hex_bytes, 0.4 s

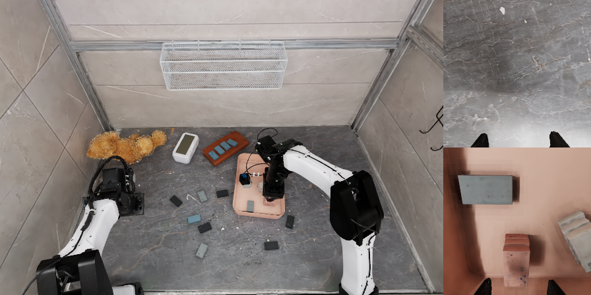R 169 815 478, -3 100 1, 13 -1 99, 43. L -302 796 421, -4 91 42, 100 -1 10, 44. Camera 885, 0 76 65, 100 1 0

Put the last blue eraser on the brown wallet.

A727397F1846A2373B988800800800800800800854
